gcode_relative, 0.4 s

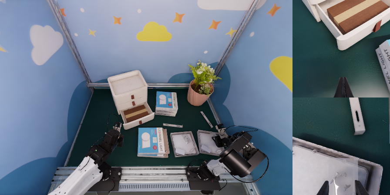R 222 -466 38, 61 9 -79, 16 -99 1, 38. L 210 228 120, 73 -14 -67, -20 -98 -2, 0. Camera -127 59 897, 65 -1 -76, 0 -100 1

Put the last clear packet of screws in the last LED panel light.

T1 G91 G1 X-0.2 Y0.8 Z-0.5 A0.5 B-0.3 C0.1 S10.1
